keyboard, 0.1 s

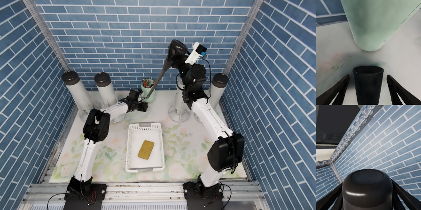R 99 344 623, -25 -42 87, 74 49 45, 86. L -114 848 690, 29 76 58, 94 -11 -33, 85. Camera 881, 1 77 64, 100 -1 0

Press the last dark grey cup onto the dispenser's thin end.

R> x41
